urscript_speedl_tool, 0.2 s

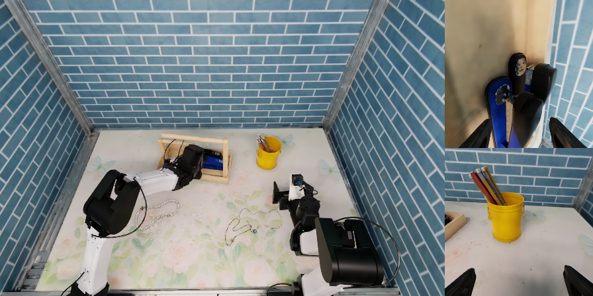R 238 775 488, -6 19 98, 100 -6 7, 93. L -105 828 634, 11 60 79, 6 -80 60, 61. Camera 884, 0 76 65, 100 0 0

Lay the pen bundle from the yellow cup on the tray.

speedl(in_tool([0.000, 0.000, 0.000, 0.00, 0.00, 0.00]), a=5) # right
rq_move(0) # right
speedl(in_tool([-0.009, 0.015, -0.117, -0.03, 0.05, 0.07]), a=5) # left
rq_move(86) # left
